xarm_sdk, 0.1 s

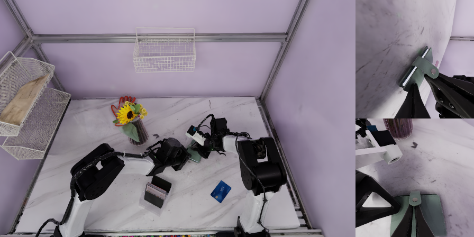R 389 -145 42, 31 63 -71, 88 -47 -4, 3. L 354 -121 28, 46 -63 -63, 40 -48 78, 0. Camera -115 -65 882, 63 -1 -78, -2 -100 0
right.set_servo_cartesian([388.6, -145.2, 42.0, -176.9, -44.4, 59.7])
right.set_gripper_position(25)
left.set_servo_cartesian([353.8, -120.8, 28.1, 128.8, 1.9, 37.8])
left.set_gripper_position(0)

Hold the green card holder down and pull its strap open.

right.set_servo_cartesian([399.5, -129.9, 45.5, -178.9, -44.6, 61.8])
right.set_gripper_position(18)
left.set_servo_cartesian([350.0, -116.1, 18.5, 131.3, 1.9, 37.9])
left.set_gripper_position(4)
